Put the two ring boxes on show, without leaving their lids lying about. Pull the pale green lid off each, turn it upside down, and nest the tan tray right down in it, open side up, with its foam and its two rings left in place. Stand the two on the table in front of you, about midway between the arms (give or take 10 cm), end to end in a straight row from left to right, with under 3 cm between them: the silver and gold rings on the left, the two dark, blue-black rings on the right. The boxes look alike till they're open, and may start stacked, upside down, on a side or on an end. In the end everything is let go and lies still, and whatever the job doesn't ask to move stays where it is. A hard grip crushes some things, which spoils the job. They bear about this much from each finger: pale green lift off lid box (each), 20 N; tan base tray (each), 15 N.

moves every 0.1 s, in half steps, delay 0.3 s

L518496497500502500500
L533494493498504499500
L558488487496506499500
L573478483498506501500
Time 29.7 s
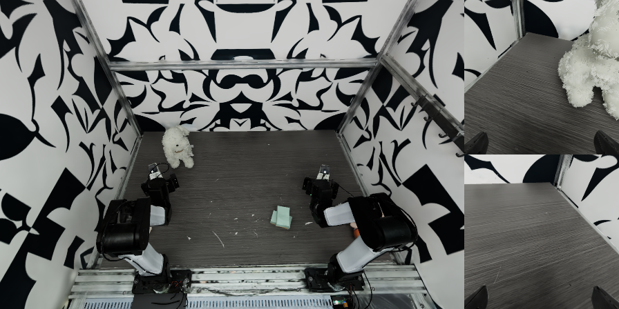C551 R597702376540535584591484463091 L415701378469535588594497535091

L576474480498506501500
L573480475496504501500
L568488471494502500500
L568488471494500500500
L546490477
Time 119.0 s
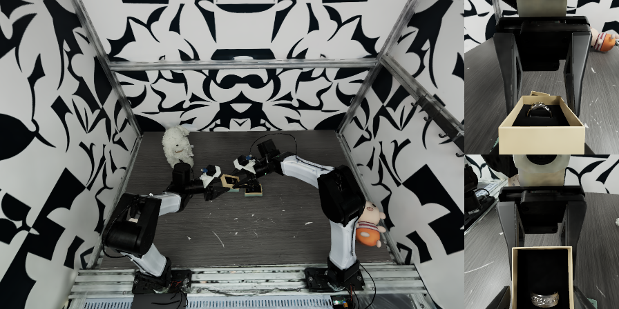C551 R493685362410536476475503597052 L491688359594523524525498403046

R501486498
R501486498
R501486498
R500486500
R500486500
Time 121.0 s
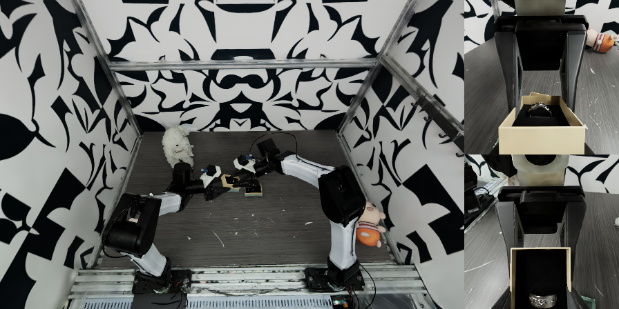C551 R494685362410537476475502597046 L491688359595523523524498403046

R501526502495504495500 L501498498502502501505
R503538503494504492500 L501496498
R503538503494504492500 L501496498
R503538503492504492500 L501496498
R503536503494504492500 L501494498
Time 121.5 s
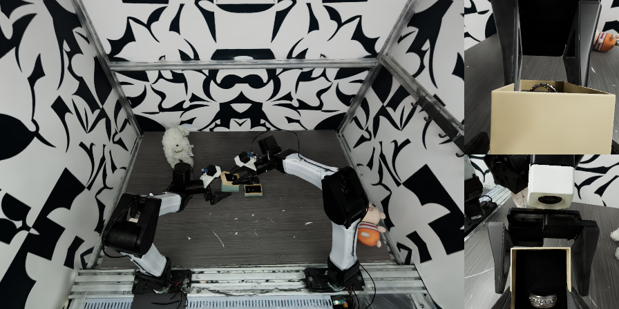C551 R493679362409533475473497596046 L491689359594524524525496403089

R505532504494504492500 L499494498
R507526504495502495500 L497494497
R516522509500502494500 L477490492
R525520513502504492500 L460488487
R521528520507506481500 L438480485
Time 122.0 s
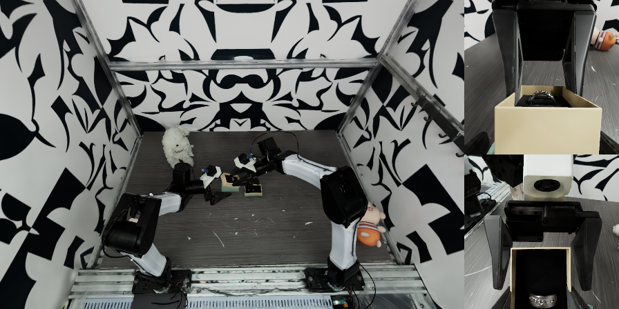C551 R493682362409535476474500597046 L491689359594525523525497403089

R516538532510510472500 L427474478
R504544538515512461500 L442470486499506498500
R494544542521514454500 L459462499499508498500
R494542542524516451500 L473456509499508498500
R494542536525516449500 L473454513499508498500
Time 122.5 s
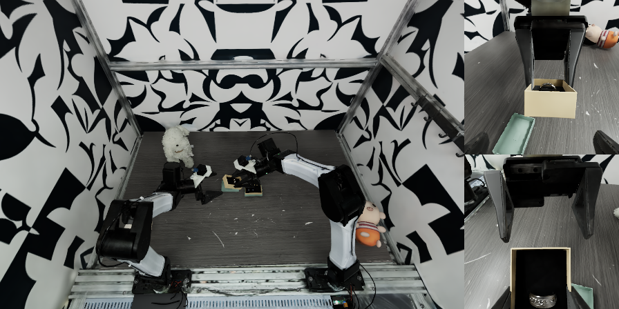C551 R495687363412542478477502597046 L482687360593525526527498404089

R500542537525518449500 L470458510495506496500
R507538543525518447500 L469460508495506496500
R510530544527520447500 L468474495493506496500
R514524546529520448500 L469486485491506495500
R519518543529520450500 L470504467489506495500
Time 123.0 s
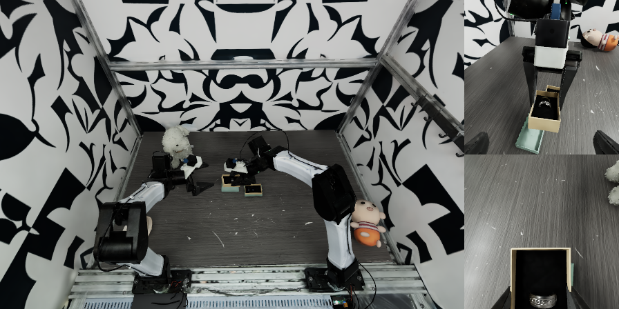C551 R493697371428570494486494599046 L473677365593524526527501404089

R522512541527520454500 L474512458491506495500
R521506535520516464500 L482512460493506496500
R520512526516514471500 L490508462495506495500
R516514523512510479500 L494504463495506495500
R512516518511508482500 L495504465497504495500
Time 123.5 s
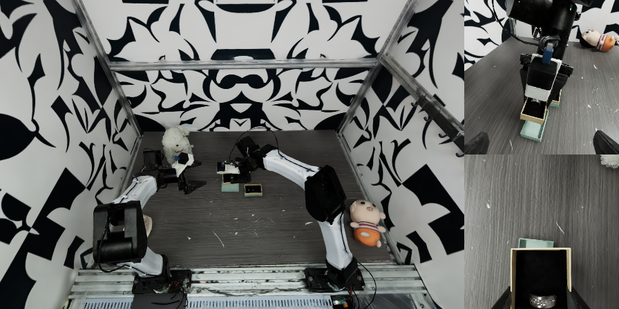C551 R493702377452587513491480598046 L467676364593525526526500404089

R506510516510506486500 L497502468497504495500
R503506513508504492500 L498502468498504493500
R499504510507502496500 L498502468496504493500
R497506510 L499502466496502493500
R498510508 L499502466496502493500
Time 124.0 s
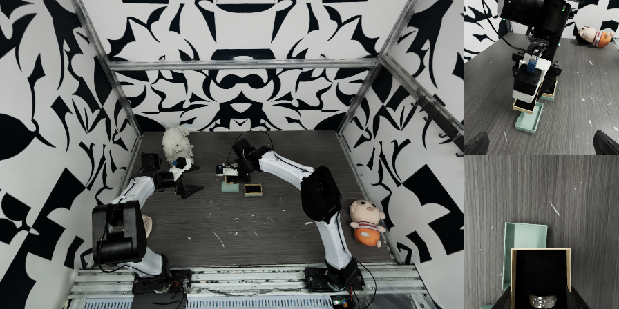C551 R496707380464591521493476597046 L465678360593526524525499403089

R498512506 L502498471498502493500
R499508504 L502494480498502493500
R497504503 L503492482498502493500
R497500503 L502492484498502493500
R497500503 L502492484498502493500
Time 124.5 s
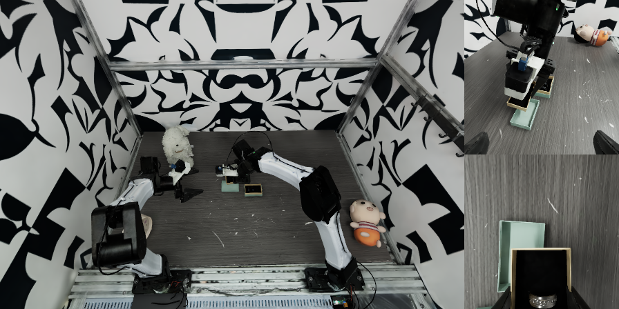C551 R496708380466591523494474596046 L464679358594526524525499403089

L502492484498502493500
L502494486497502495500
L501496490
L500498494
hold
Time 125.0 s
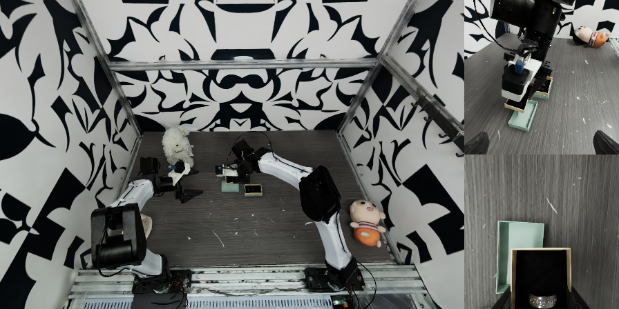C551 R496708381466591523494473596046 L464679356594525523525499403089

hold
hold
hold
hold
R496508499
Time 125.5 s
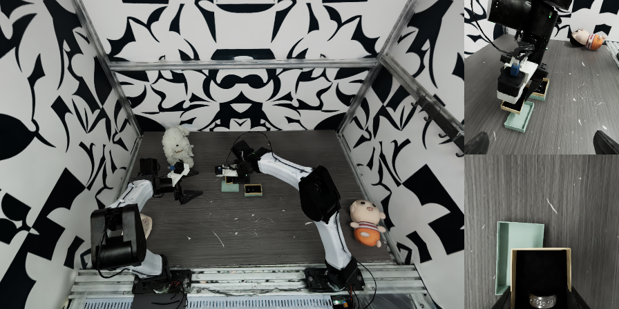C551 R496709381466591523494473596046 L464678355595523523524497403089

R493516496501502498500
R490526493
R488532490499504496500
R493526494
R499514498
R504504501
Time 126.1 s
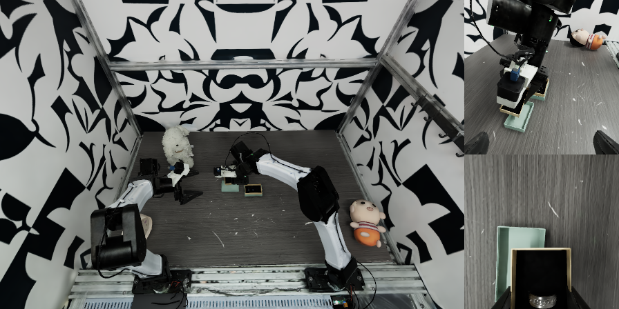C551 R495710380466591524493472596046 L464678355595524522524497403089

R504500501
R504500501
R504500499
R504500499
hold
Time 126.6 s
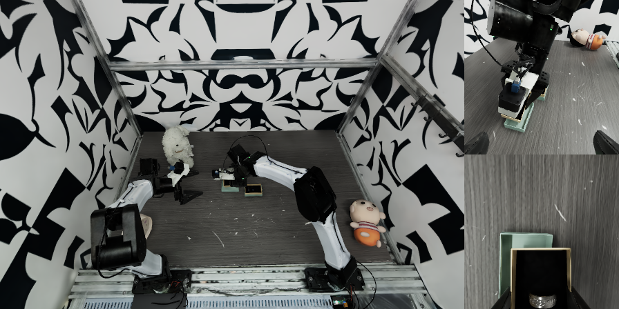C551 R494713380468592524494473596046 L464678355595524522524497403089

R498498493
R491498487
R485498481
R480498476
R476496473
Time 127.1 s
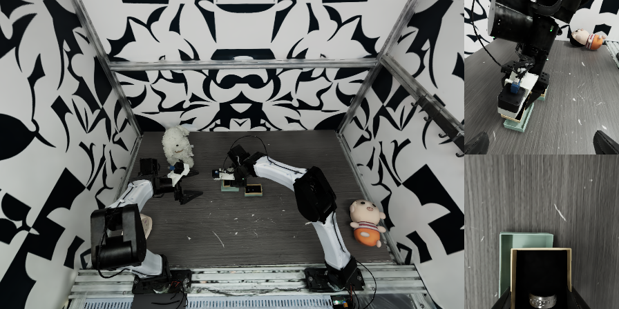C551 R494713380468591524495472596046 L464678355595524522524497403089

R477494477
R483494485495500505500
R490496491492502508500
R493498494486502513500
R491500493484502514500
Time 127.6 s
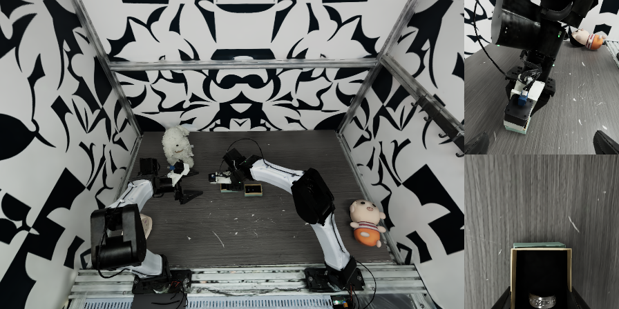C551 R490714375468592524494473596046 L464678355595523523524497403089

R491502493481500515500
R493506496481500517500
R495508496479500517500
R493508496479502517500
R491508493479500517500
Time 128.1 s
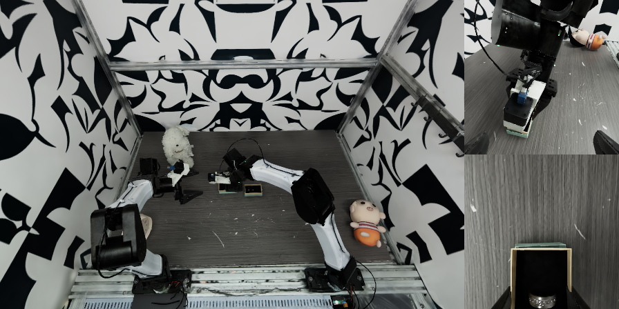C551 R489714374463591518497479598046 L464678355595523523524497403089

R490506493481500517500
R487504494481500517500
R488504497480500519500
R488506497480500519500
R488504497480500519500
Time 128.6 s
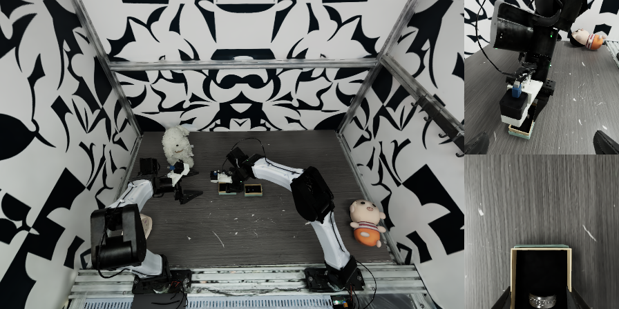C551 R488716373457590509500490599046 L464678355595523523524497403089

R488504497486500515500
R489506495490500512500
R498506493493498509500
R510506493494496507500
R522506494495496505500
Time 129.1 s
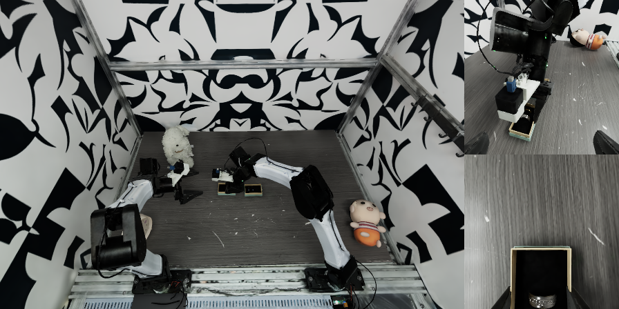C551 R488717372451587502502499600046 L464678355595523523524497403089

R529506492496496501500
R534506491
R533504493497496495500
R540504492496498493500
R541504493496498493500
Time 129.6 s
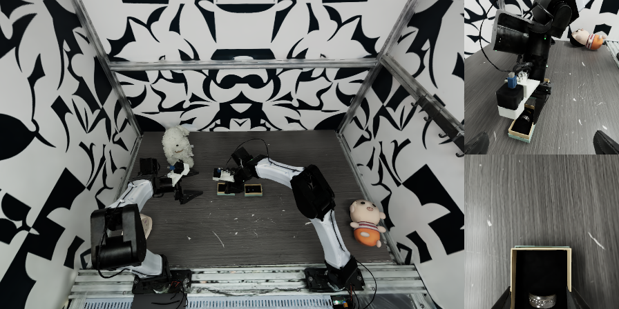C551 R487717372445584501501500600046 L464678355595523523524497403089

R546506492496498493500
R543504493496498493500
R538504492496498491500
R531504492496498491500
R529504492496500491500
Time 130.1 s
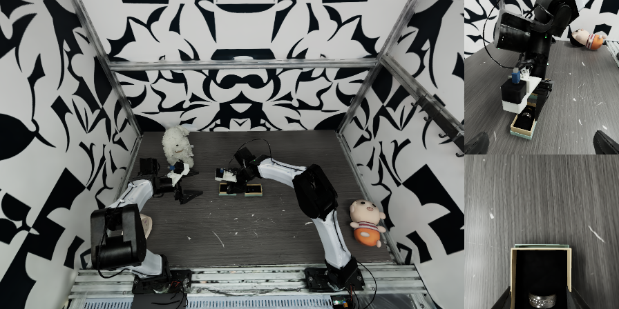C551 R490717372444583500500500600046 L464678355595524523524497403089

R529504494496500491500
R529504492496500491500
R527504493496500493500
R519504493495500495500
R510504494
